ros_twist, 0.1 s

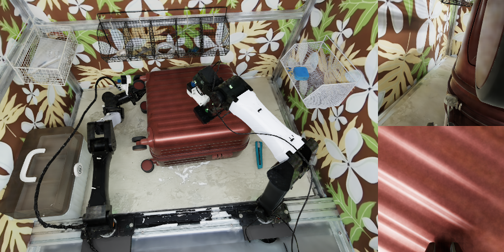R 325 -90 259, 34 20 -92, 56 -83 2, 11. L 619 166 112, 30 -94 13, -95 -29 13, 9. Camera -112 -14 888, 53 -3 -85, -7 -100 -2

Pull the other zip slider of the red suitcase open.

right_twist: {linear: {x: 0.000, y: 0.000, z: 0.000}, angular: {x: 0.00, y: 0.00, z: 0.00}}
right_gripper: {position: 0.011}
left_twist: {linear: {x: 0.000, y: 0.000, z: 0.000}, angular: {x: 0.00, y: 0.00, z: 0.00}}
left_gripper: {position: 0.003}
